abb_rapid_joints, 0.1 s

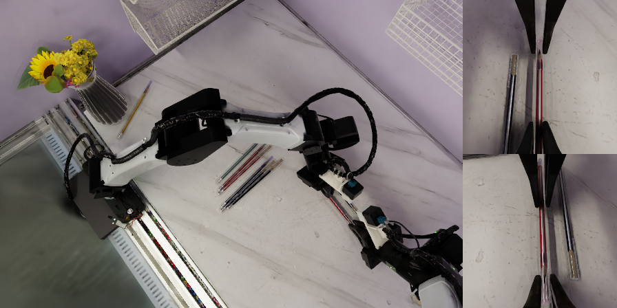R joints 2 124 80 -39 -44 -80, 404 -165 28, 6 71 -70, 100 -9 -1, 10. L joints -31 141 109 -36 38 55, 412 -61 30, -7 -68 -73, -100 8 1, 5. Camera 139 -3 779, 19 23 -96, 77 -64 0
T_ROB_R: MoveAbsJ [1.9,124.0,79.8,-38.7,-44.4,-79.8], vmax, fine, tool0;
T_ROB_R: g_MoveTo 9.7;
T_ROB_L: MoveAbsJ [-31.1,140.5,109.1,-36.0,38.2,55.3], vmax, fine, tool0;
T_ROB_L: g_MoveTo 5.4;

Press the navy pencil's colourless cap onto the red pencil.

T_ROB_R: MoveAbsJ [1.8,125.1,78.8,-37.3,-44.5,-80.1], vmax, fine, tool0;
T_ROB_R: g_MoveTo 0.0;
T_ROB_L: MoveAbsJ [-31.1,141.7,108.0,-33.8,39.0,55.6], vmax, fine, tool0;
T_ROB_L: g_MoveTo 0.0;
